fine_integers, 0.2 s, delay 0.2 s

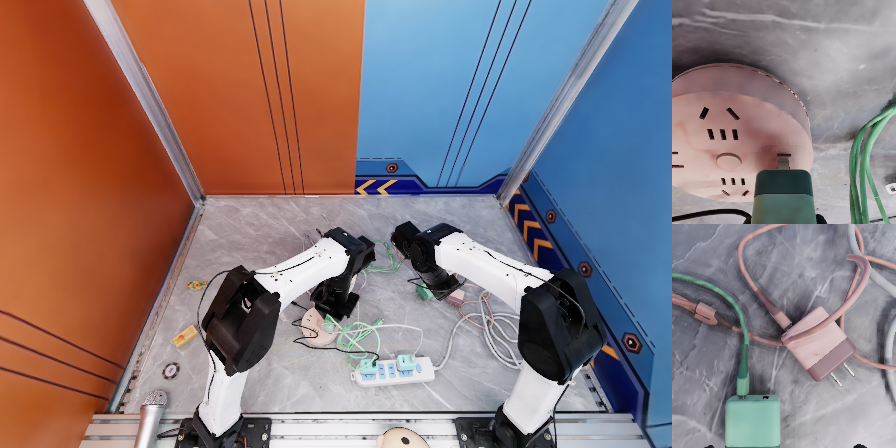R 328 -219 100, 20 -46 -87, -90 -43 2, 60. L 237 72 81, -22 11 -97, -45 -89 0, 25. Camera -56 58 793, 65 0 -76, 0 -100 0
32822,-21917,10034,23527,-14830,6150,5968,23651,7160,8078,-29805,7039,3750,2543

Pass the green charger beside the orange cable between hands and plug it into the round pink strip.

32797,-21931,10037,23518,-14815,6130,6020,23584,7101,7183,-29768,7029,3674,0
